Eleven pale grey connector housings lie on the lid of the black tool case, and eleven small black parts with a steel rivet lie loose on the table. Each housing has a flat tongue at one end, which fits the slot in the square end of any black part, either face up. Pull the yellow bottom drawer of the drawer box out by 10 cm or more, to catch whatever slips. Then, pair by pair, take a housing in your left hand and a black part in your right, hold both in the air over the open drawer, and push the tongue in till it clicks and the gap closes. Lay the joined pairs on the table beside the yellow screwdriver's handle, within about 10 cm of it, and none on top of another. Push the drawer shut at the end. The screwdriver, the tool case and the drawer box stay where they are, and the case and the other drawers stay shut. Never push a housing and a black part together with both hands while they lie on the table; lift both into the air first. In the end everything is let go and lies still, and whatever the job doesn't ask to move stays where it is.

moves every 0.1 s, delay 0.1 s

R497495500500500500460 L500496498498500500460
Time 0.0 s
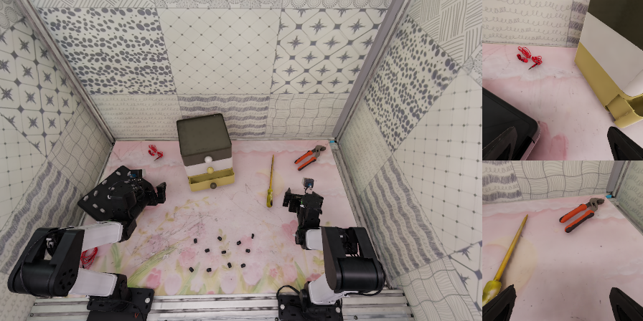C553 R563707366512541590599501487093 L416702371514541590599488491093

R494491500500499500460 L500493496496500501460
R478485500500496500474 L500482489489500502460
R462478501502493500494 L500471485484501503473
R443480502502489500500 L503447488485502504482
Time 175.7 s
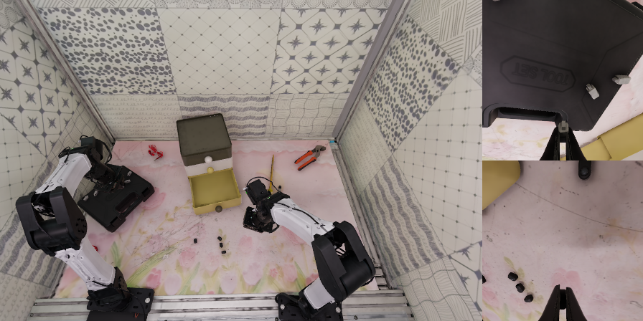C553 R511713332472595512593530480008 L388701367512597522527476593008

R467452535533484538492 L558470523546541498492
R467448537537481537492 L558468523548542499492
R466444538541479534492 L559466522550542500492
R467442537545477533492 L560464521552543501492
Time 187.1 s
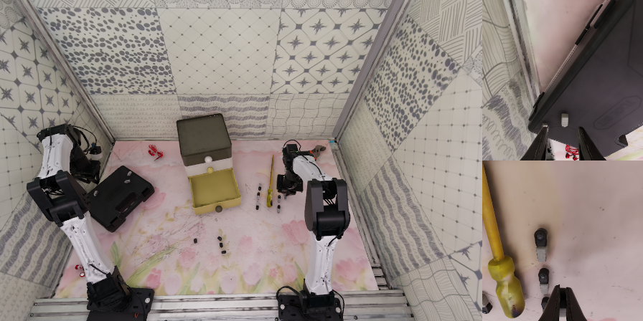C553 R550721370499600502599502487008 L356701371498600490600502498032

R506521497495501499492 L502511485491500497500
R506518496495501499492 L502508489493500498500
R506517496495501499492 L501505492496499498500
R506515496496501500492 L500503495
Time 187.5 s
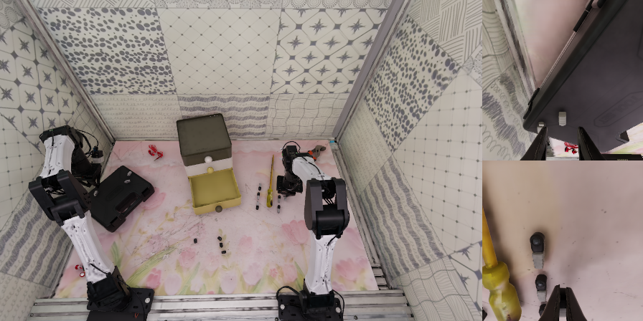C553 R551723370499600502599501487008 L357704368500599483600500497032

R506515496496501500492 L500500498
R505513496496501500492
R503509496497501500492
R500504497
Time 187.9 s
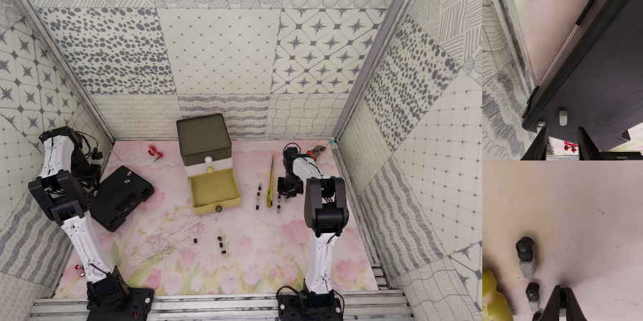C553 R552726369500600500599500485008 L357704367501598482600499498032

hold
hold
L500498501
L500498501
L500498501
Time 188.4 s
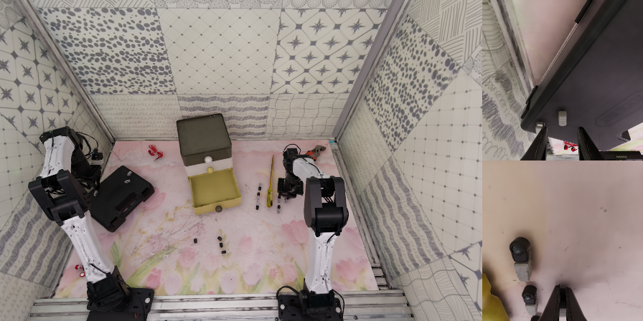C553 R552727369500600499599500485008 L357705367501598481600499498032

L499498502
L499498502
L499498502
L499497502
L499498502
L499498502
L499498502
L500498501
L500498501
L500498501
L500498500
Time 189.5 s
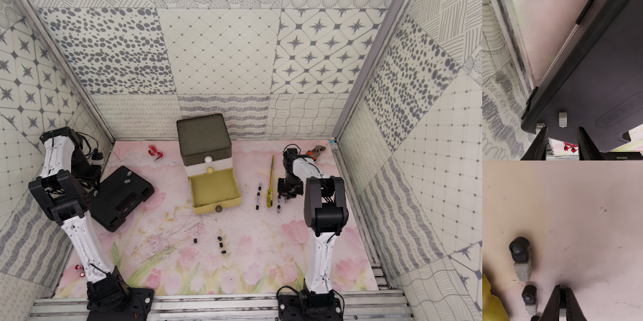C553 R552727369500600499599500485008 L357705367501598482600499498032

L500498500
R500499500500500500514 L500498500
R500499500500500500512 L500498500
R500499500500500500510 L500498500
R500498502
R500498502
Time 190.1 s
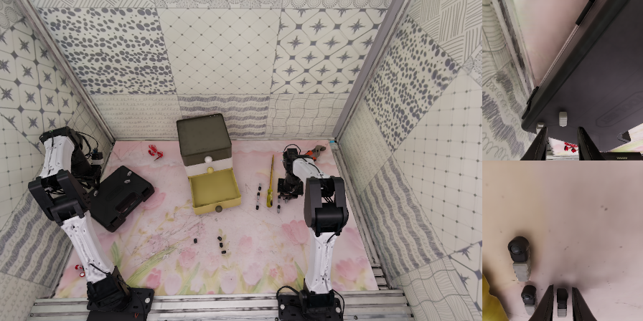C553 R552727369500600498599500485020 L357705367501598482600499498032

R500498502
R500492502
R500486501
R496469498
R492453496
R480440487503498499500
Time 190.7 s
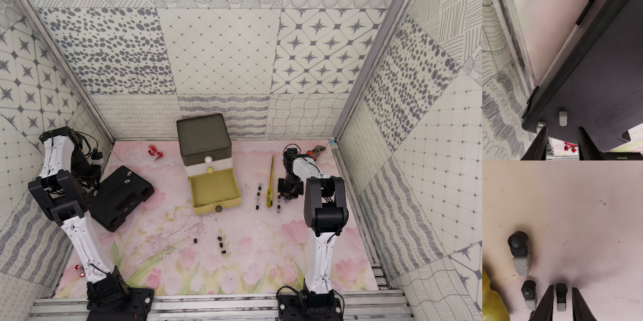C553 R552725368500600497599500485020 L357705367500598482600499498032

R467435477504497499500
R453448464503494498512
R447465455502494497512
R447485449501493497507
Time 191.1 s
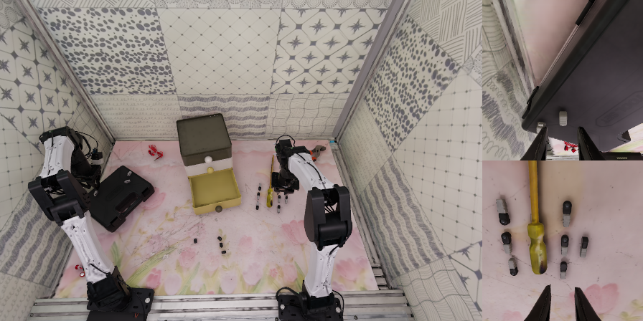C553 R541707363500600504600501491028 L357705367500598482600499498032

R449494449501493497500
R449498454503493498500
R448498459506492498500
R447501461507492500500
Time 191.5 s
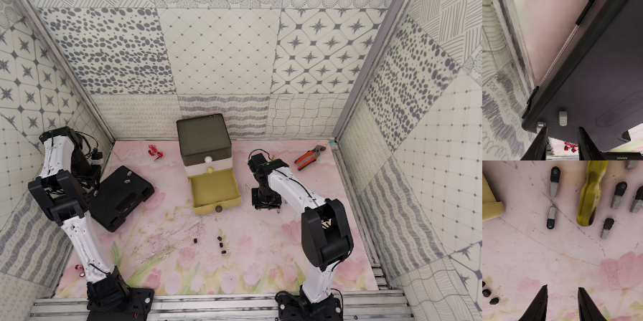C553 R522705344502600502600498504031 L357705367500598482600499498032

R447504462508491500500
R448509464508492501500
R447512465508492502500
R447516467508493503500
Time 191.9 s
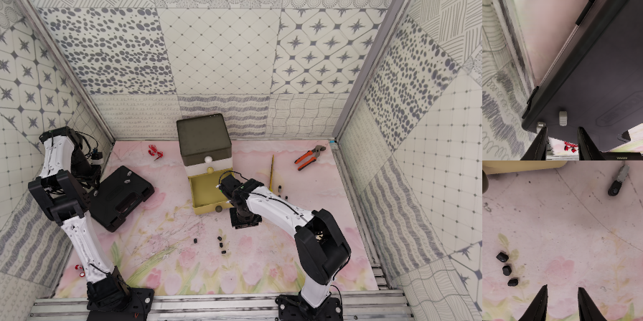C553 R504708329502600506598497519031 L357705367500598482600499498032

R447519469509494504500
R457524477507497504500
R467531483506500502500
R481530493504503501500
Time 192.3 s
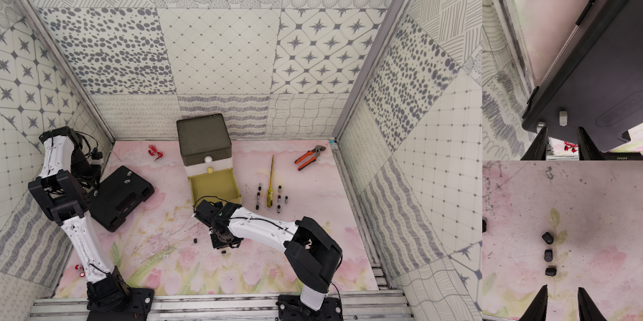C553 R489713317496599512596500529031 L357704367500598482600499498032

R489525500504504501500
R493514503504503501500
R496508504504502500500
R497506503
